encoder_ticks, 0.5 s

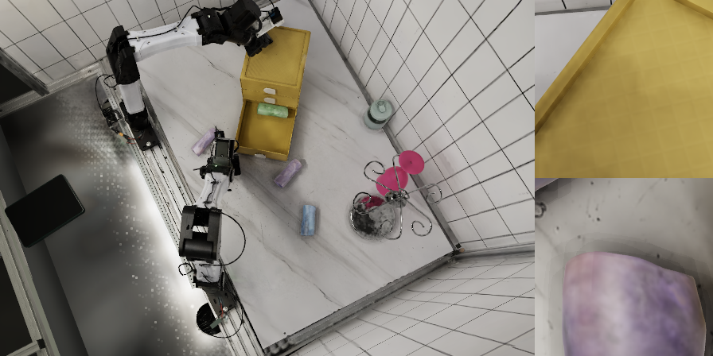R joints 56 106 59 -20 -6 -13, 204 36 16, 13 38 -92, 95 -32 0, 52. L joints -5 101 93 -39 0 0, 486 265 236, 69 -6 -73, -8 -100 0, 0. Camera 163 -364 1391, 10 20 -97, 89 -45 0
2681,3259,2716,1821,1984,1899,52,1989,3192,3103,1608,2044,2049,0

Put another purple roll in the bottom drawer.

2701,3240,2754,1771,1996,1927,14,1987,3198,3101,1593,2039,2050,0
